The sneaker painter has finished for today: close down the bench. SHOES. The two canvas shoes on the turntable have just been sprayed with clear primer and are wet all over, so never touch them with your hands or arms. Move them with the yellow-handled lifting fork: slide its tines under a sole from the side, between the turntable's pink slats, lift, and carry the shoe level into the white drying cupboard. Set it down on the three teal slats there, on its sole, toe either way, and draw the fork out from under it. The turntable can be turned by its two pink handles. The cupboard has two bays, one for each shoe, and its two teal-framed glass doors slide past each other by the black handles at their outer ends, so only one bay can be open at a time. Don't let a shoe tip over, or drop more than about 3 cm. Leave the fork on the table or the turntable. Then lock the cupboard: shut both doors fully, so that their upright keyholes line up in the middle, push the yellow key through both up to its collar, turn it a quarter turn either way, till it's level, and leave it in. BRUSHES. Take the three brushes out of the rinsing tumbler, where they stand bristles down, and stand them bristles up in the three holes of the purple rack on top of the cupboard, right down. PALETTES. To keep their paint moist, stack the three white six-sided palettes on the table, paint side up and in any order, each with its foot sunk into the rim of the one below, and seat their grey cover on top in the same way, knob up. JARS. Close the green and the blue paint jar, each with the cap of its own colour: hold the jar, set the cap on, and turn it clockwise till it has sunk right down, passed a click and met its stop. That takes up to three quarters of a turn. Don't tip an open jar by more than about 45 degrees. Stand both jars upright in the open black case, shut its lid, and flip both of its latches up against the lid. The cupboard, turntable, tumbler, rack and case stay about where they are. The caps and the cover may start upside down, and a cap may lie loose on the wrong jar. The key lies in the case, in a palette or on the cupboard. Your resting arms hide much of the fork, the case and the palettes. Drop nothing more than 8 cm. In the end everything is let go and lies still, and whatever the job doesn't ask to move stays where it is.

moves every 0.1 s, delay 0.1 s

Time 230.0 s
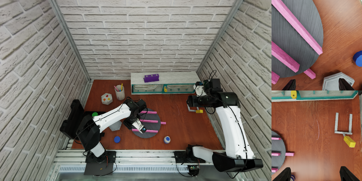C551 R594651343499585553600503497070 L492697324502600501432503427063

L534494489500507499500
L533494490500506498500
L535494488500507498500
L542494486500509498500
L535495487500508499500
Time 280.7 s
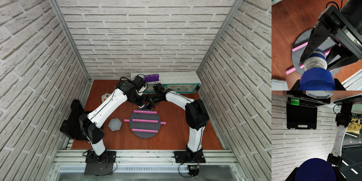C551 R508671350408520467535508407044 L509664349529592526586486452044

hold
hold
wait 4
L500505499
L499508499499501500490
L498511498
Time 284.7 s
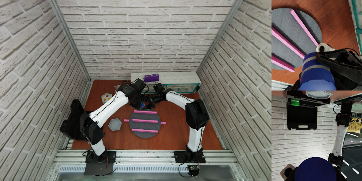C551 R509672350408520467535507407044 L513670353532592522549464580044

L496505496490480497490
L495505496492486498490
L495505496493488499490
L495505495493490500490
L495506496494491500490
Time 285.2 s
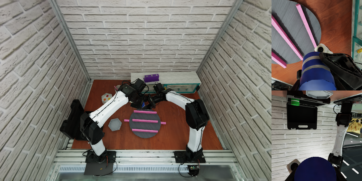C551 R509672350408520467535507407044 L513670354532592522535467588044

L495505496494492500490
L495505496495494501490
L496505496496496501490
L496504497497498501490
L497504497
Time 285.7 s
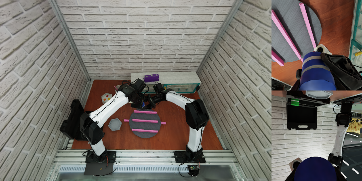C551 R509672350408521467535507407044 L513670354532592522528469591044

L497503498
L497503498
R500498500 L498502498
R501498499 L498502498
R501498499 L498502498
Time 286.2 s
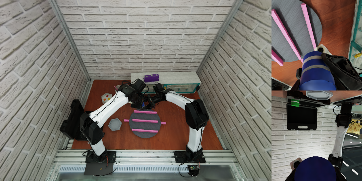C551 R508672350408521467535508407044 L513670354532592522526470592044

R501498499 L498503498
R501498499 L498502498
R501498499 L498502498
R501498499 L498502498
R501498499 L498502498
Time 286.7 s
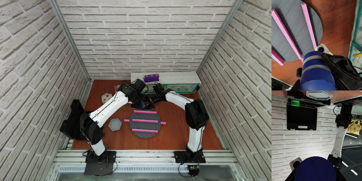C551 R508672350408521467535509407044 L513671354532592521526470592044

R501498499 L498502498
R501497499 L499501499
R501497500 L499501498
R501497500 L499501498
R501497500 L499501498
R501497499
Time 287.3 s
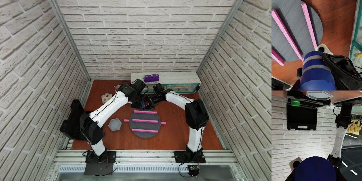C551 R508672350408521467535509407044 L513671354533592521527470592044

R500497499
R501497499
R501498500
R500498500
R500498500
R500498500 L499501500498499504490
R500498500 L500502501497499508490
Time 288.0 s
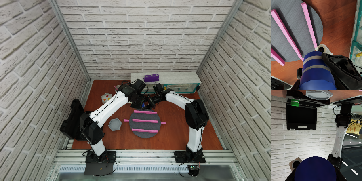C551 R508672350408521467535508407044 L513671354533592521527470591044

L500502502496499509490
L499505504497499510490
L499504504499498507490
L499504504500498505490
L499503504505515507490
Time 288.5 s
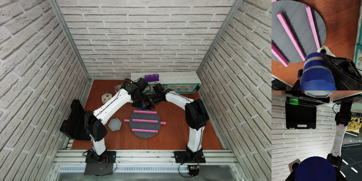C551 R508672349408519466536507407044 L513671353526595517530476592044

L499503504510533510490
L499503504514547513490
L499503504516556514490
L499503505517560515490
L500503505518562515490
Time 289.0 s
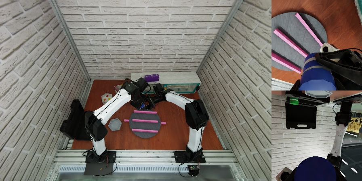C551 R508672350408519466536508407044 L513671352524595518567470568044

L501503504518563515490
L502502504518563515490
L502502504518563515490
L502502504518564515490
L502502505518564515490
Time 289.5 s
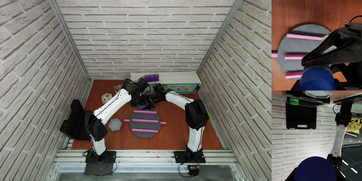C551 R508672350408520466536508407044 L512672351523595520597477499044

L502501505518564514490
L502501505518564514490
L503501505518564514490
L504501504518564514490
L504501504517564513490
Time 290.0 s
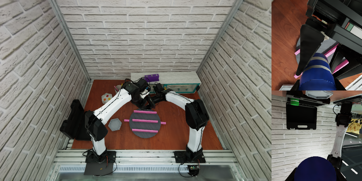C551 R508672350408520467536508407044 L510673350523595522571499429044

L504500504517564513490
L505501504517565513490
L505501503517565513490
L505500503517565513490
L505501502517566514490
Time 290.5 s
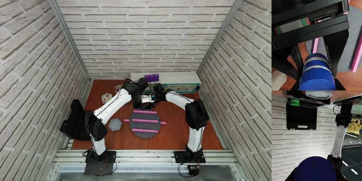C551 R508672350408521467535509407044 L508673351525594523504523403044

L506501502517568514490
L507500503517570513490
R499501498 L508500502517571513490
R499501498 L509499502513554508490
R499501499 L510498502509537504490
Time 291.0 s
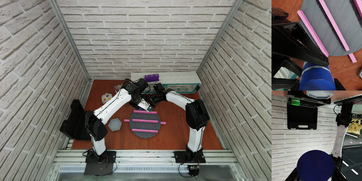C551 R509671350408521467535509407044 L505674352524595521437532429044

R499501499 L509496503505524500490
R499501499 L508494504503518497490
R499501499 L507493504501515495490
R499501499 L507491503500514494490
R499502499 L507491503501512495490
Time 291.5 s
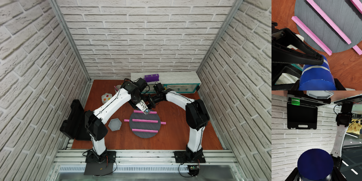C551 R509671350408520467535508407044 L505674352526595519424532443044

R499502499 L507492503502511496490
R499503499 L508493503502509496490
R499503499 L508493504502508497490
R499504499 L508493504502507496490
R499503500 L508493504502506496490
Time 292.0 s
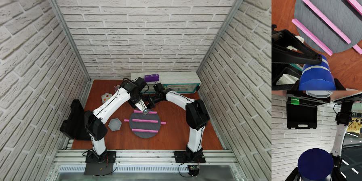C551 R509671350408520467535507407044 L505673352527595517422532446044

R500504500 L508494504502506496490
R500504501 L508494504502504496490
R500505501 L508495504503503496490
R500505501 L508495504503502496490
R500505501 L508495504503502497490
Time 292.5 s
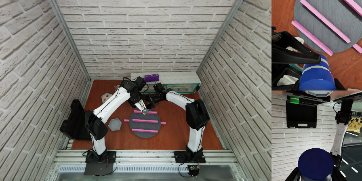C551 R509670350408519467535508407044 L504673352528595515420532449044

R500505501 L508495504502501497490
R500505501 L507495504502501497490
R500505500 L506496504502500497490
R499505499 L505496502501499497490
R499505499 L504497501501499497490
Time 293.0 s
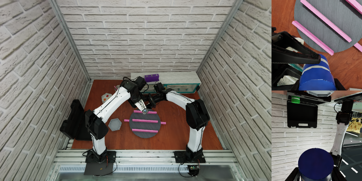C551 R509670351407519467535509407044 L505672353528595516419532451044

R499505499 L504497502501499497490
R499505499 L504497502501499497490
R499505499 L504497502
R499504499 L504497502
R499504499 L503497502
R499503499 L503497502
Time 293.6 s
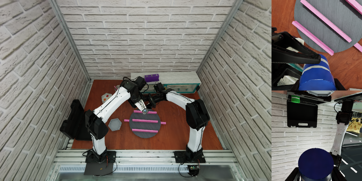C551 R509670350407518467535509407044 L505673353528595515419532451044

R499503499 L503497502
R499503499 L504497502
R499503499 L503497502
R499503500 L503497502
R499503500 L503497502
R499502500 L502497502
L502496502
L502496502
